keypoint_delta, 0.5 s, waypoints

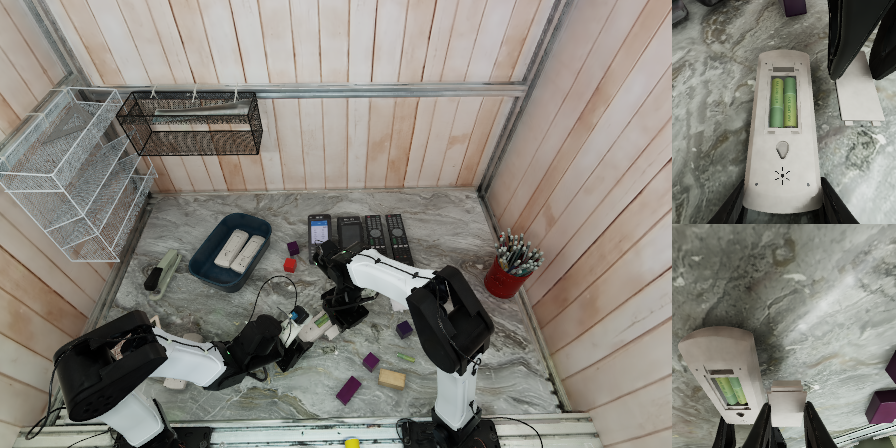R 0 840 381, -15 98 -13, 64 -1 -77, 24. L -92 877 364, 59 63 51, 65 0 -76, 48. Camera 891, -1 77 64, 100 1 0

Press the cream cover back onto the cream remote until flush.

R475489526492496508487502516 L500499501494502505504502494
